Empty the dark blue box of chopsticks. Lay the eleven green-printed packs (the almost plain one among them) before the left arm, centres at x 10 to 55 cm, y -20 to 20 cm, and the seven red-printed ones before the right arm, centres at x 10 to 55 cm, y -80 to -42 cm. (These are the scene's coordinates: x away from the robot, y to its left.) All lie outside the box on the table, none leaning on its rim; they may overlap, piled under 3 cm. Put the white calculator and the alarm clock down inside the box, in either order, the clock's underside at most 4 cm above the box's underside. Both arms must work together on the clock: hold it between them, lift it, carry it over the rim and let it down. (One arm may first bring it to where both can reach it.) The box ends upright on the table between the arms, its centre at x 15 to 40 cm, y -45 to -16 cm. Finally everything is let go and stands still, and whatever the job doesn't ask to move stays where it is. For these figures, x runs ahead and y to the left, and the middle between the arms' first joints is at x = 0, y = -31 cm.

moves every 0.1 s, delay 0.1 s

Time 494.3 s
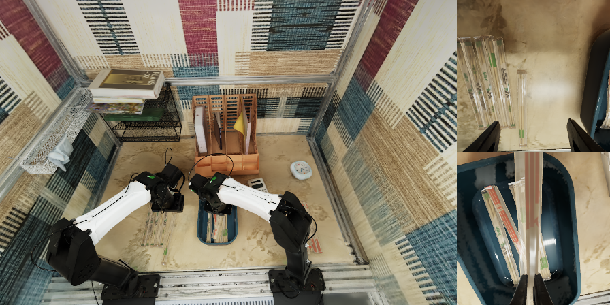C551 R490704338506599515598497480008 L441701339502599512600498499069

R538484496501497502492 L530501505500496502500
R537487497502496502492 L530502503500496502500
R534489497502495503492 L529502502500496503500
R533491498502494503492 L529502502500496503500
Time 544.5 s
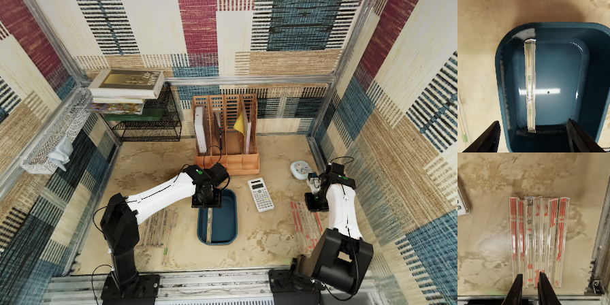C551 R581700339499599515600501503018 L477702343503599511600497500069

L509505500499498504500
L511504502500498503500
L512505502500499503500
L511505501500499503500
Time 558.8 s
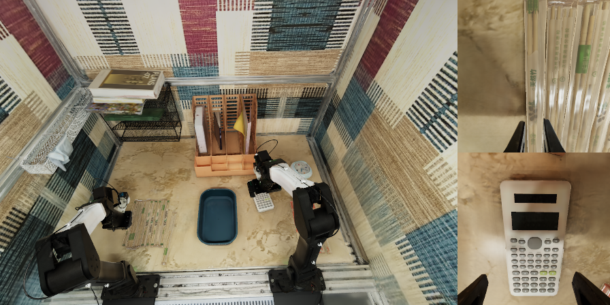C551 R534719366496599515597500525091 L385720333499598518600500504018

R504522500 L503469495
R504524499 L507469491495500498500
R504529497 L508460493496500499500
R505525496 L506468497
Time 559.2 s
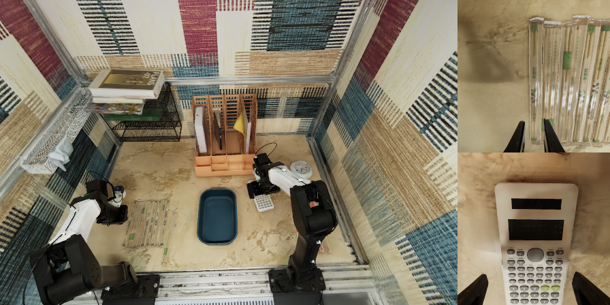C551 R534723367496599516597500525091 L386711333499598518600500504018

R504517497 L515475496
R504509498 L525482494495499499500
R504507497 L533486497495499499500
R505507495 L533489500497497500500
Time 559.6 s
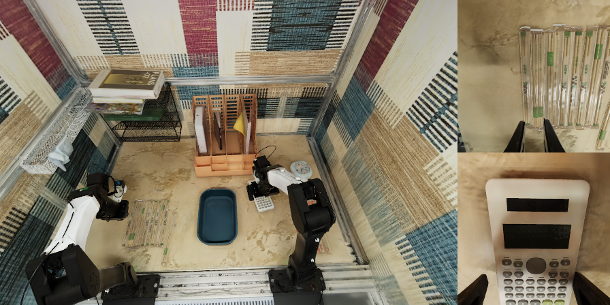C551 R534726367496599516597500525091 L393702334501599517600499500018

R505507494 L532494501498496500500
R505506495 L531497501498495501500
R504504497 L531497503499495501500
R502502499 L531497505500495501500
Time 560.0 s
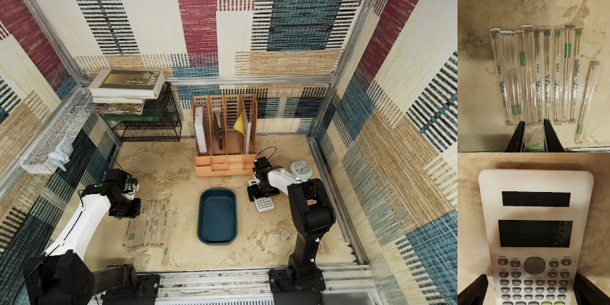C551 R535728366496599515597500526091 L404701334502599515600499499018

R501502499 L530497506500494501500
L530498507499494502500
L531500507499494502500
L531501507498495502500
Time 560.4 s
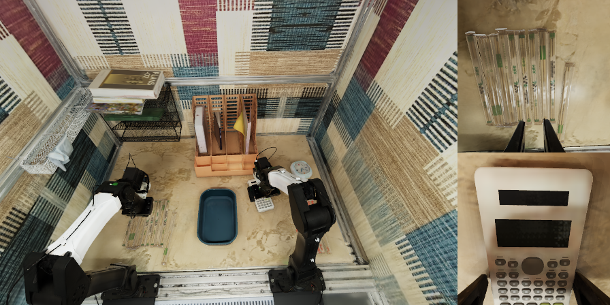C551 R535728366496599515597500526091 L418700335502599515600498498018

L519502506499495502500
L517501507499495502500
L516501506500495502500
L518501507500496502500
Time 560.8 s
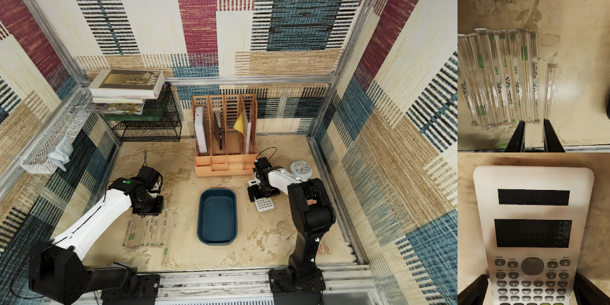C551 R535728366496599515597500526091 L425700336502599514600498500018

L512501506500497502500
L509501506500497502500
L508501506500497502500
L509501506500498502500
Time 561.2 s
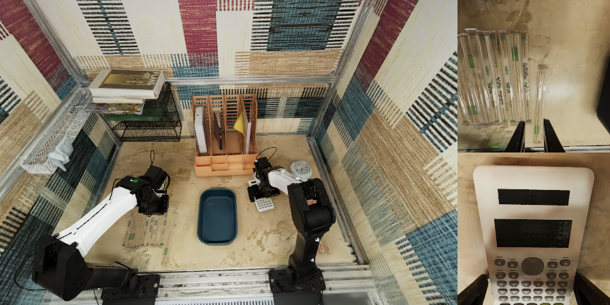C551 R535728366496599515597500526091 L429700336502599514600498501018

L509502506500498502500
L508502506500498503500
L508502506500498503500
L508501507
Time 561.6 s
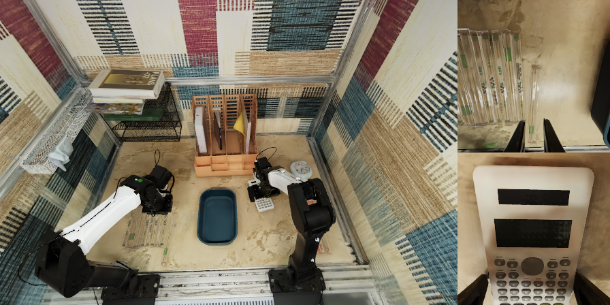C551 R535728366496599515597500526091 L433700336502599514600498501018

L504501506
L502502505
L499502504
L499502504
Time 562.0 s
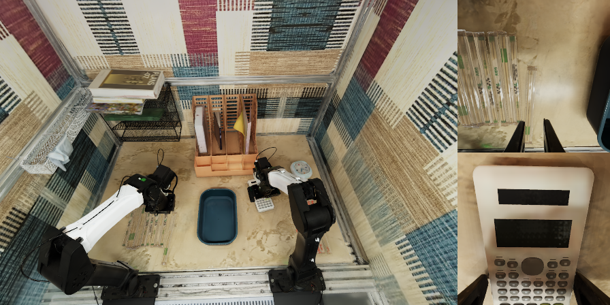C551 R535728366496599515597500526091 L435700337502599514600498502018

L499502504
L499502504
L499502503
L499501502
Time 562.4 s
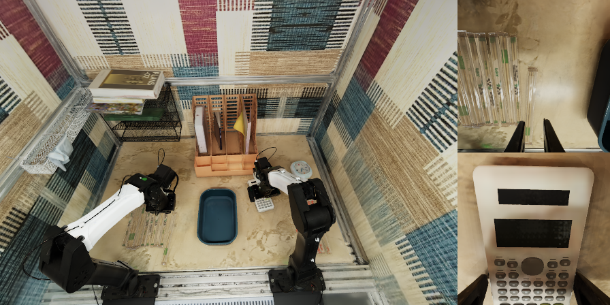C551 R535728366496599515597500526091 L435700338500599514600499503018

hold
hold
hold
hold
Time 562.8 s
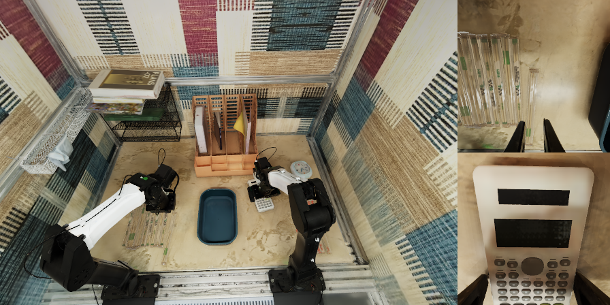C551 R535728366496599515597500526091 L434700338499599514600500503018

hold
R500500500500500500471
R500500500500500500471
R500500500500500500485
R500500500500501500486
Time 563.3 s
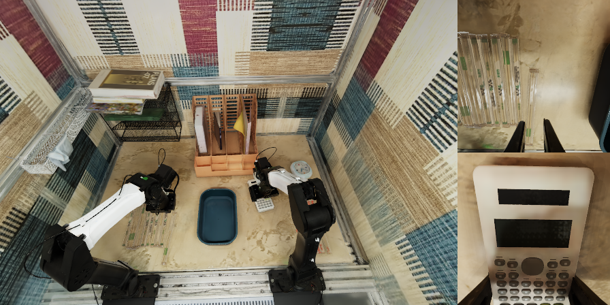C551 R535728366496599515597500526077 L434700338499599514600500503018

R500500500500500500486
R500500500500500500486
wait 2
R500477500
R500454500
R498432500
R496415503503500501490
R487426495504502501490
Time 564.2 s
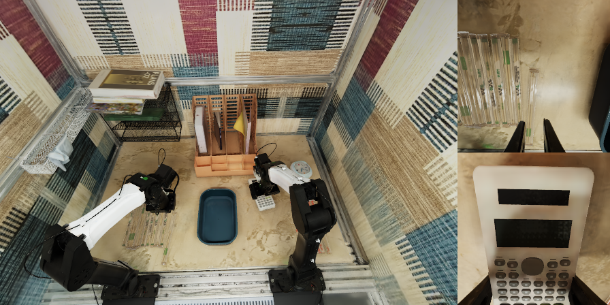C551 R535720366497599512597500526077 L434700338499599514600500503018

R479446484502504501490
R472472473499505500490
R469483472499505500490
R469484479502507500490
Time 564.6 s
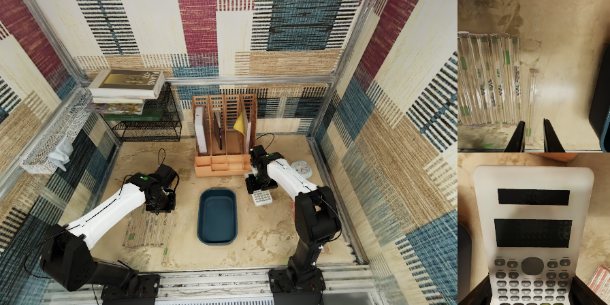C551 R527707362497599511597500524077 L434700338499599514600500503018

R471484481504508500490
R471484481504508501490
R472485481504508501490
R472485481505509501490
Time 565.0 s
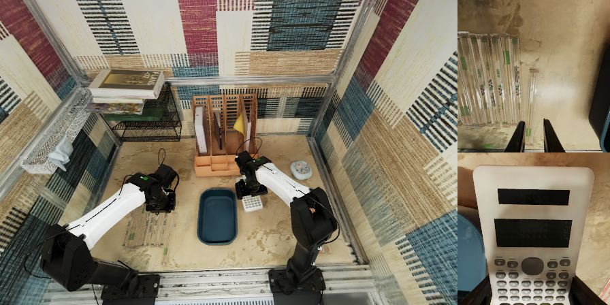C551 R517707355498599511598500520077 L434700338499599514600500503018

R472485482505509501490
R472486482505509501490
R472486482504509501490
R471486483504509501490
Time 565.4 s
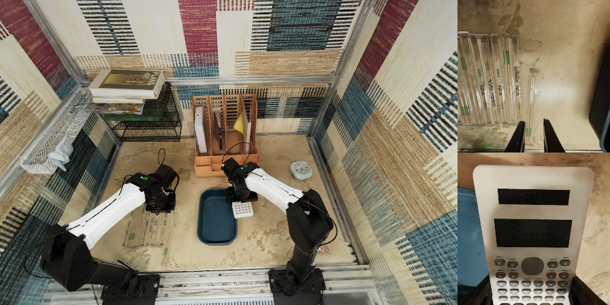C551 R508707349499599512599499516077 L434700338499599514600500503018

R470486484504508501490
R469486487505508501490
R468489488504508500490
R469491487504509500490
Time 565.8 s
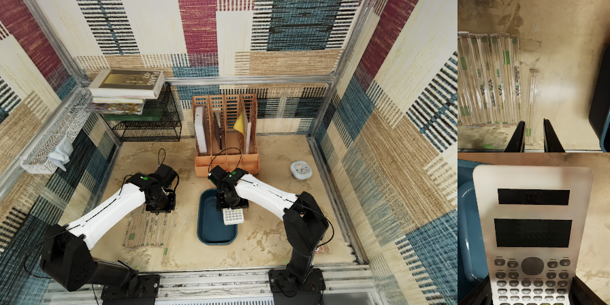C551 R499706342499599512599499512077 L434700338499599514600500503018

R469491486503509500490
R469490485504509500490
R469489486504508500490
R479489492504507500490
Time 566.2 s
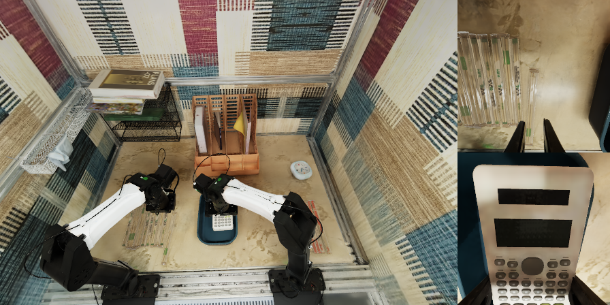C551 R489706336501599513600498506077 L434700338499599514600500503018

R490490498503505500490
R499502503503504500490
R500513504504503500490
R500525504503502500490
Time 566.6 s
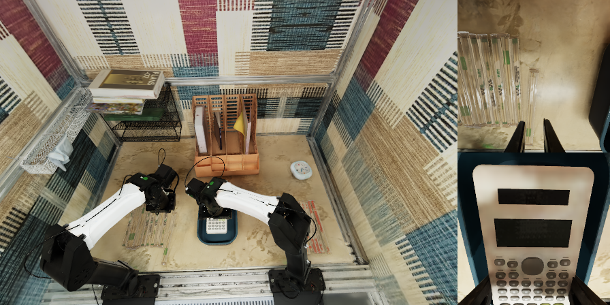C551 R485707334501599513600499503077 L434700338499599514600500503018

R499531504503502500490
R496529507504501501490
R494523508505501502490
R493517508505501503490
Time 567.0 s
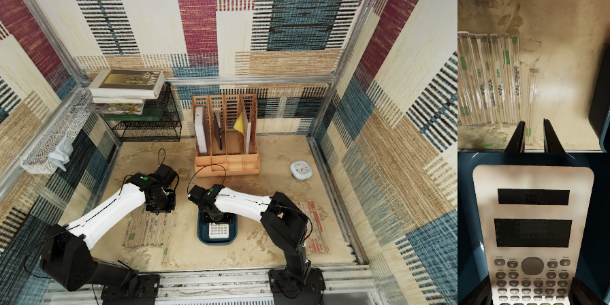C551 R486719333504599511600496502077 L434700338499599514600500503018

R493508508505501503490
R494507508505501502490
R496506507505501502490
R497507506504501501490
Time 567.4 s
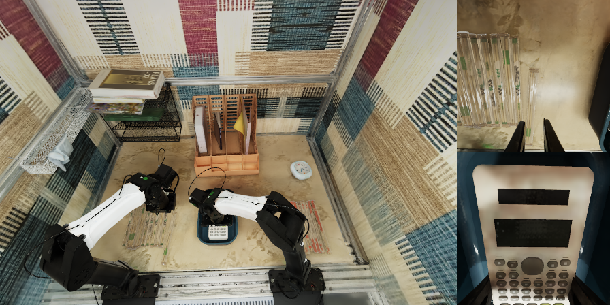C551 R485723333501599513600498502077 L434700338499599514600500503018

R499507505504501500490
R497506506504501500490
R498506506504501500490
R498506506503501500490
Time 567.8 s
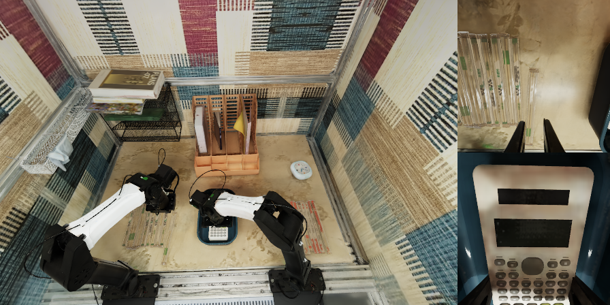C551 R485726333502599513600498502077 L434700338499599514600500503018

R499503506503501500490
R499501504
R500500502
R501500502
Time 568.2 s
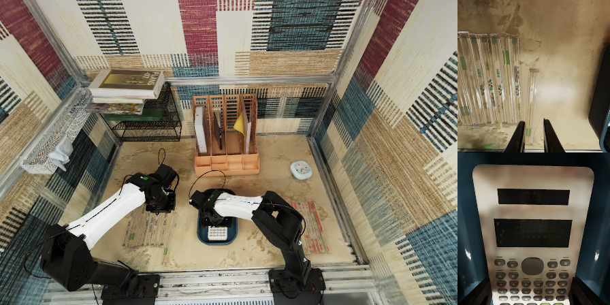C551 R485727334501599514600499501077 L434700338499599514600500503018

R501500502
R501500502
R501500502
R502500502
hold
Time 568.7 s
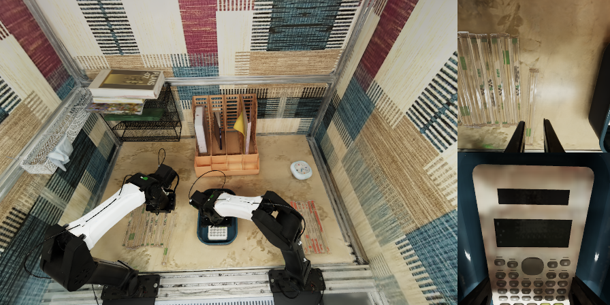C551 R485727334501599515600499501077 L434700338499599514600500503018

hold
R501500501501500500515
R501500501501500500515
R501500500501500500512
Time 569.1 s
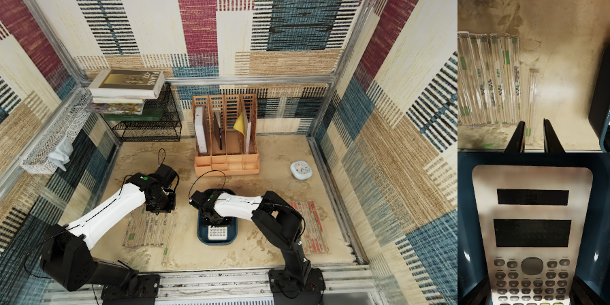C551 R485728335502599516600498501090 L434700338499599514600500503018

R499498500
R498498500
R498498500
R498498499
R498498499
R499475499
R499452499
R499430501
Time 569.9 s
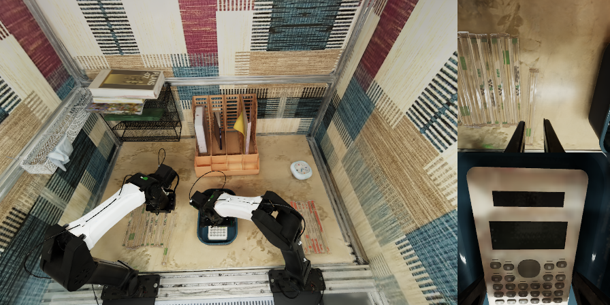C551 R486727335503599516600497501090 L434700338499599514600500503018

R499415502
R514434504499499501500
R530459504497498498500
R543484505495496495500
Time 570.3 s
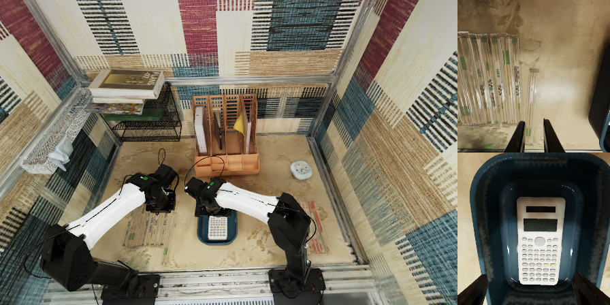C551 R485704338498598519600502500090 L434700338499599514600500503018

R542494508496495496500
R538497507496493498500
R533495508497492500500
R531494511498492502500
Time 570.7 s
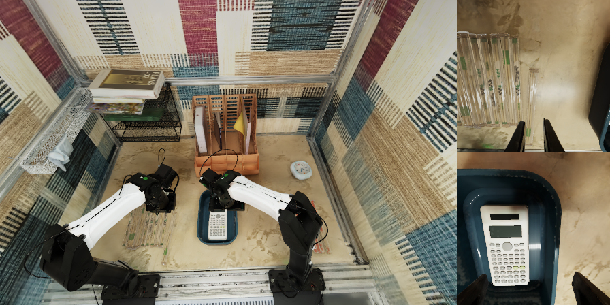C551 R497704342503599515600497500090 L434700338499599514600500503018

R530494512499492502500
R528495513500491503500
R526495513500491503500
R526495514500491503500
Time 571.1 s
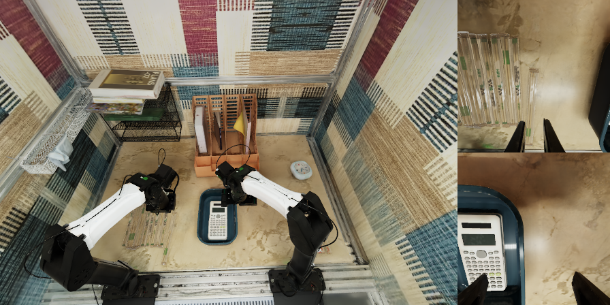C551 R509705347504599513600496503090 L434700338499599514600500503018

R526494515500491503500
R526495515500491503500
R526495515500491503500
R526495514501491503500
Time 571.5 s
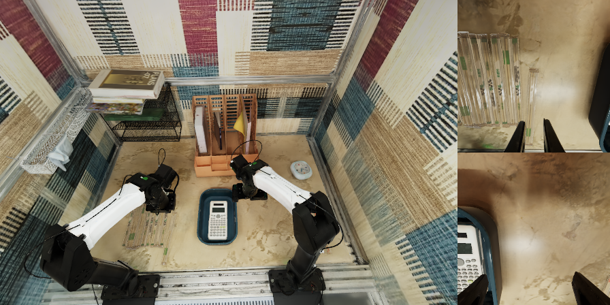C551 R520705353503599512600496506090 L434700338499599514600500503018

R526495514501491503500
R526494514501491503500
R525494515501491504500
R525494516501491504500
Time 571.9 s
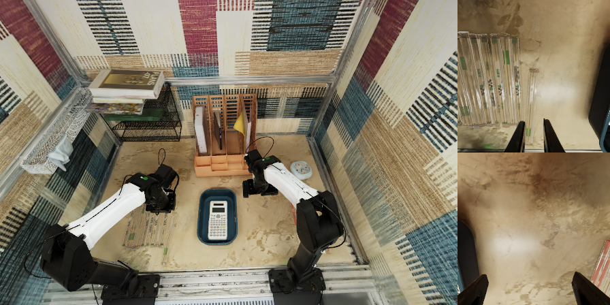C551 R532706358503599511600496509090 L434700338499599514600500503018

R525495517501491504500
R524495519501491503500
R523495521501491503500
R523497522501490503500
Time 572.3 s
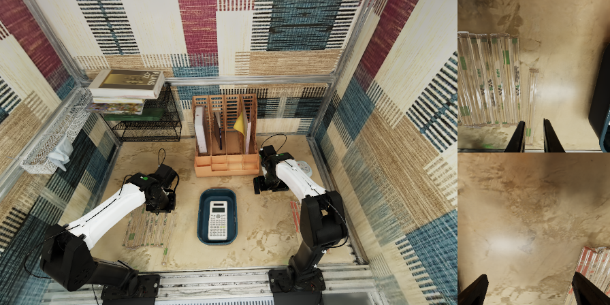C551 R542705362502599511599497511090 L434700338499599514600500503018

R524499521500491503500
R525500520500491503500
R524499521500491503500
R524498520500491503500
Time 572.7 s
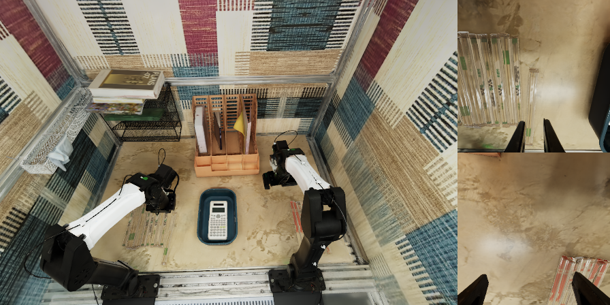C551 R552706368501599511599497515090 L434700338499599514600500503018

R524498519500491503500
R525499518499491503500
R525500517498491503500
R525500518498491503500
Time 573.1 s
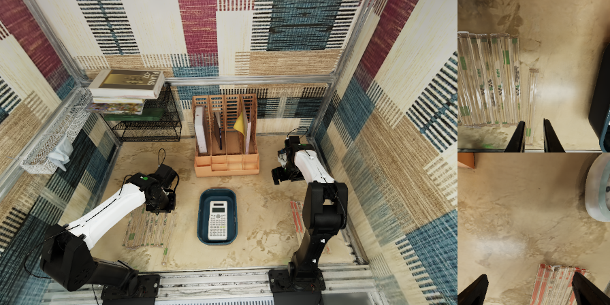C551 R562706374501599511598497518090 L434700338499599514600500503018

R525500517498491503500
R525500516498492504500
R525500515498492504500
R525501515498492504500
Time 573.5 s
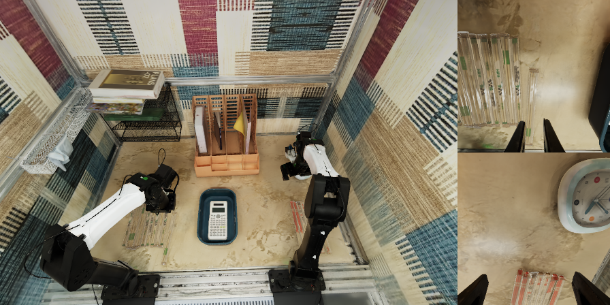C551 R575706381501599510597497522090 L434700338499599514600500503018

R524502515498492504500
R513501510498493504500
R511501508498493504500
R509501507498493504500
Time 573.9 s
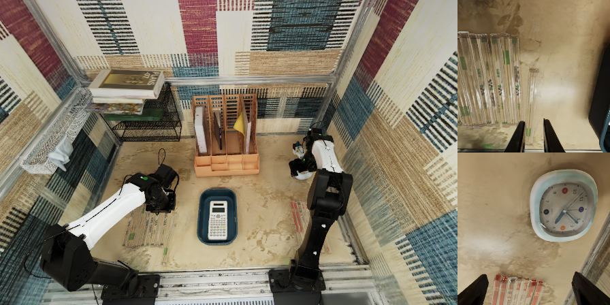C551 R583707385501600510597497525090 L434700338499599514600500503018

R511501509499494504500
R507502507499495504500
R506502504499496504500
R503501504499496504500
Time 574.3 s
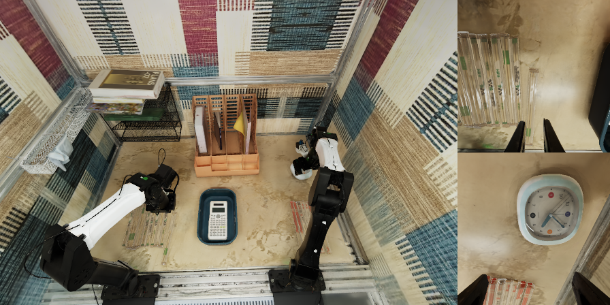C551 R588707387501600509596497528090 L434700338499599514600500503018

R503501506499496504500
R503502506499496504500
R503502505499496505500
R502503504499496505500
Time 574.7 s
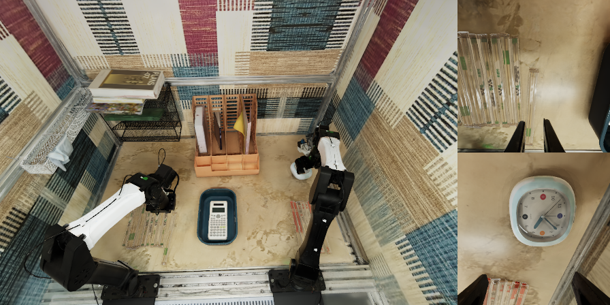C551 R590707389501600509596497529090 L434700338499599514600500503018

R503502504499497505500
R500502503499497504500
R497502502499497504500
R494502501499497504500
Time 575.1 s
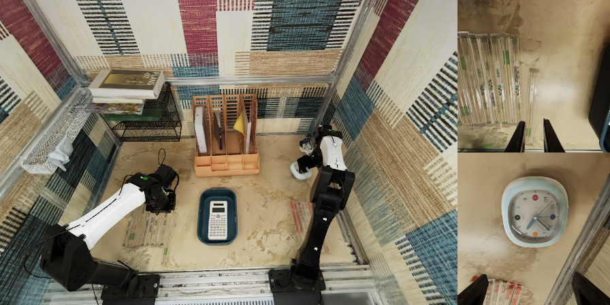C551 R593707390500600509595497530090 L434700338499599514600500503018

R495502501499497504500
R495501502499498504500
R495502502499498504500
R495502501500498504500
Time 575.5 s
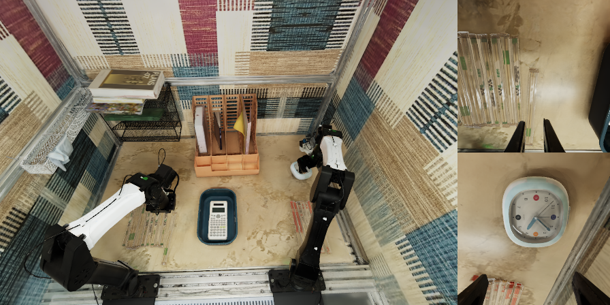C551 R593707390499600508595498531090 L434700338499599514600500503018

R496502499500499503500
R497500499
hold
hold
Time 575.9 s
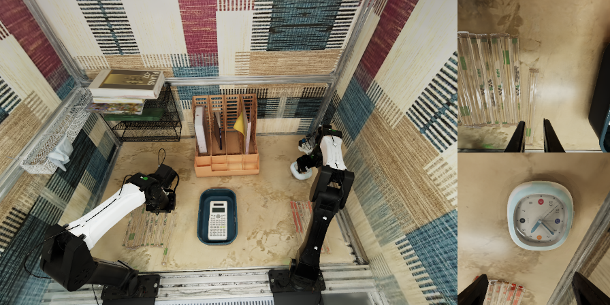C551 R591707391496600509595501532090 L434700338499599514600500503018

hold
hold
R504510499502499500500
R507518499504498501500
R510523501506497501500
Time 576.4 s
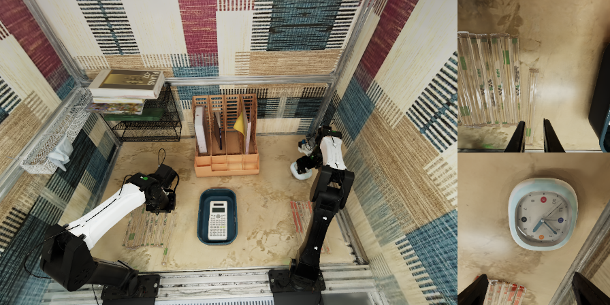C551 R591710389495600506595503532090 L434700338499599514600500503018

R512517508510497500500
R509513514512497499500
R505512515511497498500
R503511515510498498500
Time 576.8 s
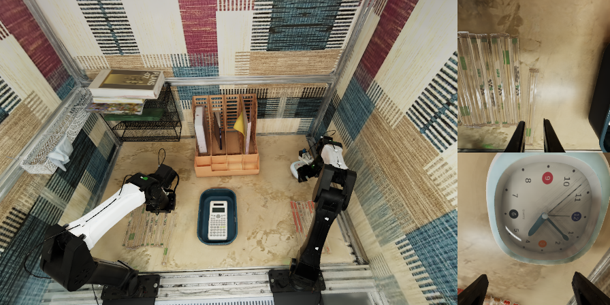C551 R594722386492599506594506533090 L434700338499599514600500503018

R503510515509499497500
R502507513508499497500
R502501512506499498500
R502497511505499498500
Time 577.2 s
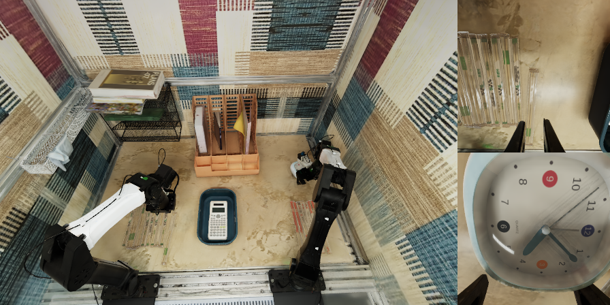C551 R594727387492599509594504534090 L434700338499599514600500503018

R501494510505499498500
R501494509504499498500
R499494512504500499500
R498494515504500499500
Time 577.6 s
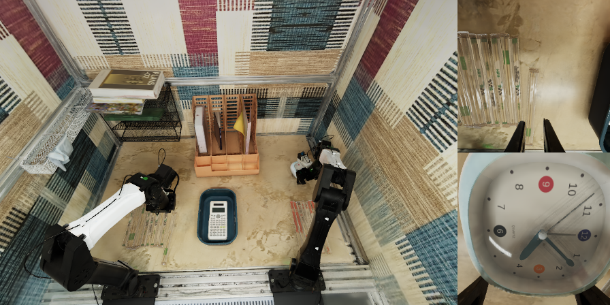C551 R594728388493599511594503535090 L434700338499599514600500503018

R498494517503500499500
R497495518503500499500
R495500515
R492503511
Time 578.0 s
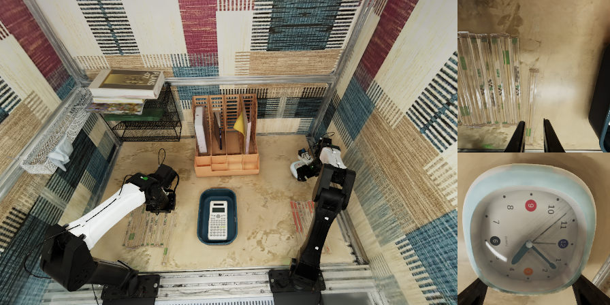C551 R595725392494599515594501535090 L434700338499599514600500503018

R493503510
R493502510
R495501508
R496501507
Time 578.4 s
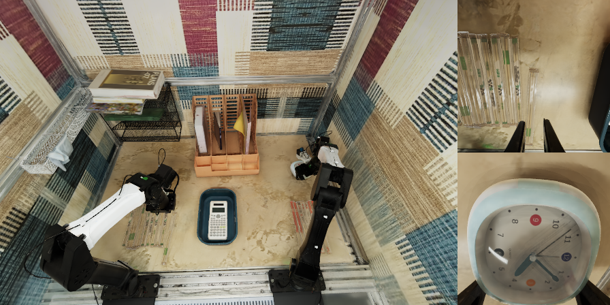C551 R594726394493599514593501536090 L434700338499599514600500503018

R496501505
R496501505
R496501505500501500493
R496501505500501500493
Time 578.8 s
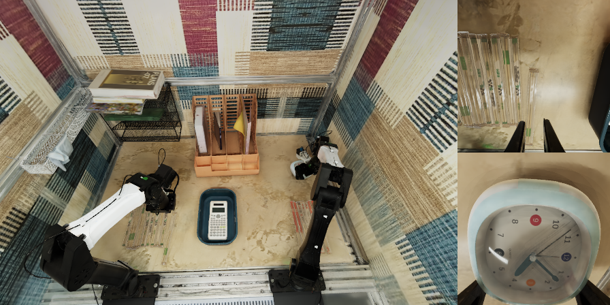C551 R594726394493599514593501536090 L434700338499599514600500503018

R497501504500501500493
R498501503
hold
hold
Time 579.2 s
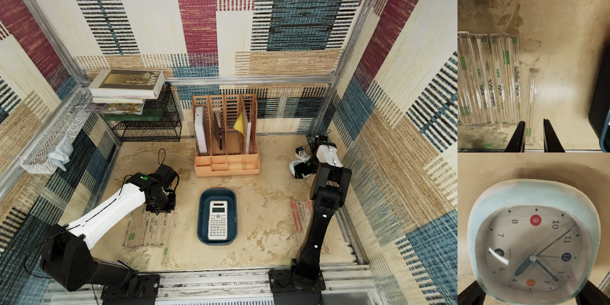C551 R593726395493599514594501535090 L434700338499599514600500503018

hold
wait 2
R497497497500501500490
R493493495500503500490
R484493488500507500490
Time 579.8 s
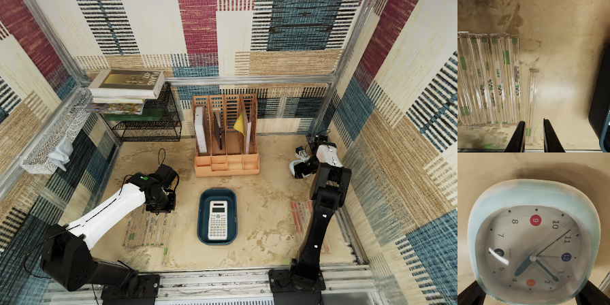C551 R592726396493599514594501534090 L434700338499599514600500503018

R475493481500511500490
R469494475500513500490
R468493475500515499490
R471493475500516499490
